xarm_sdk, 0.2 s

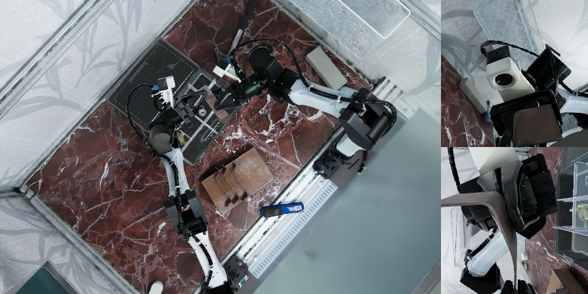R 401 -119 194, 30 94 -17, 2 -19 -98, 3. L 460 -113 199, -20 -96 18, -38 24 89, 3. Camera 265 17 1157, 5 -5 -100, -74 -67 0
right.set_servo_cartesian([400.5, -118.6, 193.9, -100.0, -4.3, -16.7])
right.set_gripper_position(23)
left.set_servo_cartesian([460.4, -112.9, 199.2, 78.8, -24.4, -7.1])
left.set_gripper_position(26)

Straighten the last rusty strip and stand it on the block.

right.set_servo_cartesian([401.5, -121.8, 182.5, -99.3, -15.8, -14.6])
right.set_gripper_position(0)
left.set_servo_cartesian([459.5, -113.7, 194.1, 79.8, -16.0, -9.4])
left.set_gripper_position(0)
